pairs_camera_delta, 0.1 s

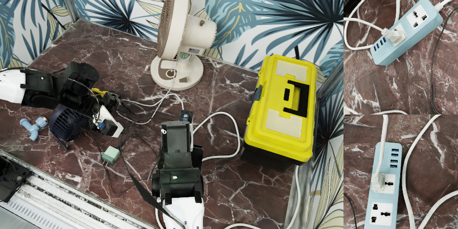R 30 95 660, 12 -11 99, 99 14 -10, 47. L -135 23 722, 74 41 53, -55 82 15, 55. Camera 750, 0 -56 -83

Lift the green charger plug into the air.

R: position x=+7 y=-14 z=-44 rotation rx=-3.3 ry=-5.9 rz=-7.8 grip=+3 | L: position x=-18 y=+12 z=+6 rotation rx=-8.9 ry=-13.7 rz=-20.1 grip=+5
